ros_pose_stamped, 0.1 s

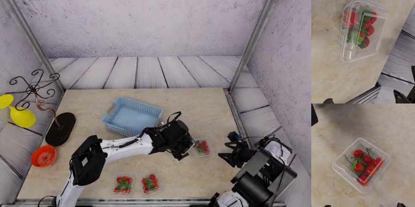R 239 -378 121, 53 61 -59, 76 -66 0, 60. L 247 -227 116, 15 -70 -70, 36 -62 70, 59. Camera -131 -67 874, 66 0 -75, 0 -100 -1
right_pose: {position: {x: 0.2386, y: -0.3783, z: 0.1208}, orientation: {x: -0.811, y: -0.371, z: -0.411, w: 0.187}}
right_gripper: {position: 0.0595}
left_pose: {position: {x: 0.2473, y: -0.2271, z: 0.1159}, orientation: {x: 0.899, y: 0.199, z: -0.002, w: 0.390}}
left_gripper: {position: 0.0585}

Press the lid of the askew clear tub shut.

right_pose: {position: {x: 0.2319, y: -0.3810, z: 0.1362}, orientation: {x: -0.808, y: -0.371, z: -0.416, w: 0.194}}
right_gripper: {position: 0.0603}
left_pose: {position: {x: 0.2486, y: -0.2182, z: 0.1415}, orientation: {x: 0.894, y: 0.198, z: -0.002, w: 0.402}}
left_gripper: {position: 0.0599}
